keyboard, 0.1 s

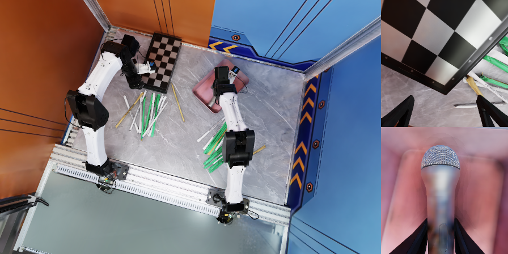R 176 874 367, 22 86 46, 81 10 -57, 37. L -270 827 384, 1 100 -1, 34 -1 -94, 90. Camera 900, 0 99 17, 100 0 0

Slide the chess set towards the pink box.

R> s1 z10 L> a1 r1 w8 k2 q6 l5 x1
